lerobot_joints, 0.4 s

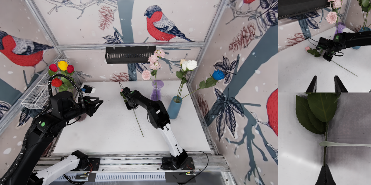R joints 38 137 115 -53 7 12, 423 2 24, 25 7 -97, 42 -91 4, 3. L joints -25 53 74 -46 11 6, 248 154 368, 72 -54 -43, -60 -80 -1, 30. Camera -120 -74 871, 64 1 -77, -1 -100 -2
{"right_j1.pos": 37.8, "right_j2.pos": 136.9, "right_j3.pos": 115.0, "right_j4.pos": -53.3, "right_j5.pos": 6.6, "right_j6.pos": 11.8, "right_grip.pos": 3, "left_j1.pos": -24.5, "left_j2.pos": 53.4, "left_j3.pos": 74.0, "left_j4.pos": -45.7, "left_j5.pos": 11.0, "left_j6.pos": 5.7, "left_grip.pos": 32}

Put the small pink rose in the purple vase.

{"right_j1.pos": 36.4, "right_j2.pos": 118.9, "right_j3.pos": 112.5, "right_j4.pos": -58.0, "right_j5.pos": 15.6, "right_j6.pos": 4.1, "right_grip.pos": 0, "left_j1.pos": -24.5, "left_j2.pos": 53.4, "left_j3.pos": 74.0, "left_j4.pos": -45.7, "left_j5.pos": 11.0, "left_j6.pos": 5.7, "left_grip.pos": 32}
